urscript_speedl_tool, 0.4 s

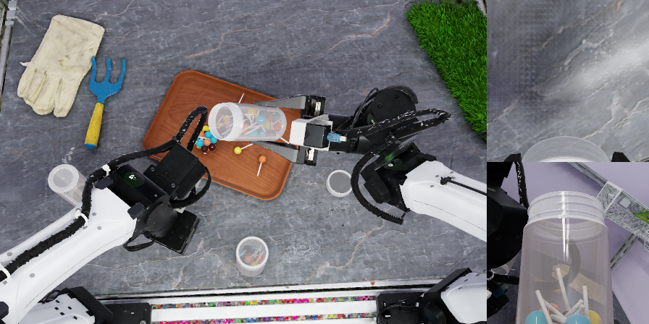R 27 610 291, -99 -3 11, 11 -49 86, 54. L -123 802 168, 6 100 2, 90 -5 -43, 55. Camera 864, 1 94 35, 100 -1 0

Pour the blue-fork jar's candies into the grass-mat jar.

speedl(in_tool([0.000, 0.000, 0.000, 0.00, 0.00, 0.00]), a=5) # right
rq_move(220) # right
speedl(in_tool([-0.004, 0.000, 0.032, 0.01, 0.00, 0.02]), a=5) # left
rq_move(218) # left
